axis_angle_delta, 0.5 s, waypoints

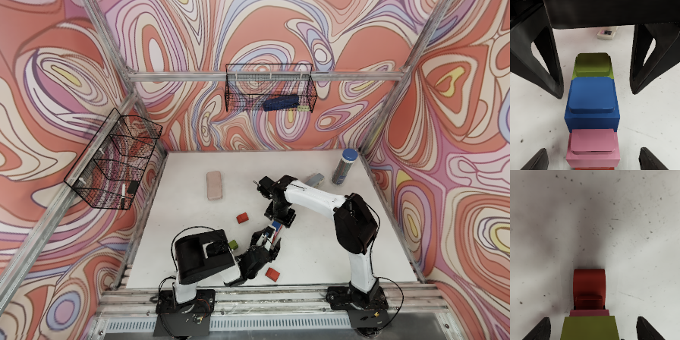R 274 -46 61, -2 -3 -100, -53 -85 4, 67. L 221 -10 41, 80 -49 -34, -53 -85 -3, 70. Camera -116 59 876, 64 -1 -77, -2 -100 0

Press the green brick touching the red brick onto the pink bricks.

right position: -0.2 -0.1 4.7; rotation: 0.68 -0.66 0.31 2.5; gripper: 6.8
left position: -2.2 1.7 1.7; rotation: -0.04 0.89 -0.46 1.7; gripper: 6.4
